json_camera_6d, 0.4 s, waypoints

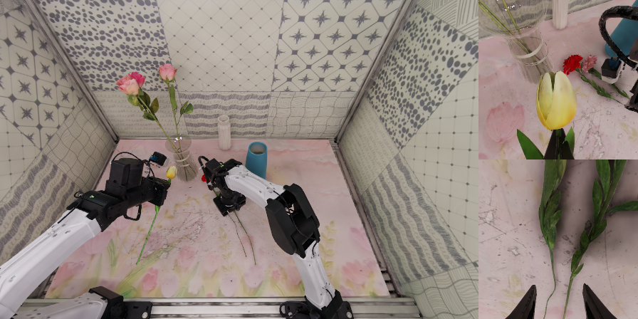R -32 195 813, 2 65 76, 84 -42 34, 48. L -240 84 705, 30 -9 95, 91 32 -26, 2. Camera 800, 1 -63 -77
{"right": {"position": [-0.032, 0.195, 0.813], "rotation": [-0.542, -0.633, 0.553, 0.840, -0.424, 0.338], "gripper": 0.048}, "left": {"position": [-0.240, 0.084, 0.705], "rotation": [0.279, -0.944, -0.174, 0.913, 0.317, -0.257], "gripper": 0.002}}

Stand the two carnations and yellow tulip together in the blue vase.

{"right": {"position": [-0.031, 0.180, 0.801], "rotation": [-0.535, -0.653, 0.536, 0.845, -0.412, 0.341], "gripper": 0.048}, "left": {"position": [-0.240, 0.084, 0.705], "rotation": [0.279, -0.944, -0.174, 0.913, 0.317, -0.257], "gripper": 0.000}}
